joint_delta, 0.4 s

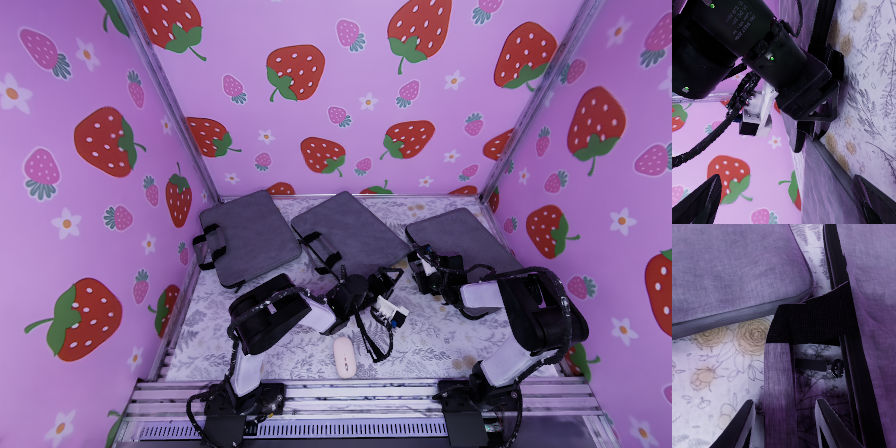R joints 9 95 30 20 -7 -8, 361 -225 21, 66 24 -71, 35 -94 1, 43. L joints -55 111 44 54 3 91, 283 -109 116, 52 -82 -23, -12 19 -97, 92. Camera -123 63 879, 64 0 -77, -1 -100 -1

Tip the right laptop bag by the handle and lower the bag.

R497503484506496500478 L500500500500500500501
